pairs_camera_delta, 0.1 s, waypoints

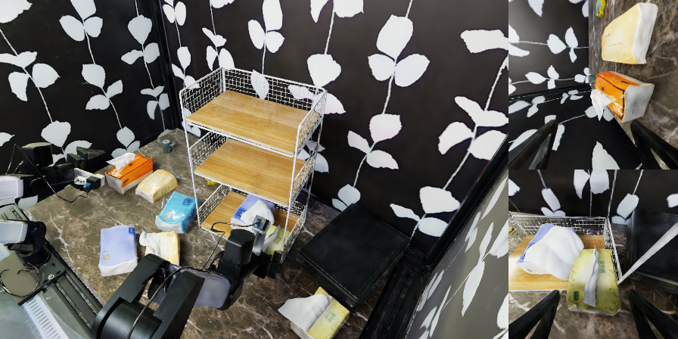R 26 217 845, 43 -12 89, 87 31 -38, 95. L -525 -10 1027, 55 -20 81, -22 90 37, 95. Camera 800, 0 -77 -64

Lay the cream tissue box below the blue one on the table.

R: position x=+5 y=+20 z=+23 rotation rx=+0.4 ry=+0.7 rz=+0.1 grip=+1 | L: position x=+0 y=+1 z=-1 rotation rx=+0.1 ry=+0.0 rz=-0.2 grip=+1
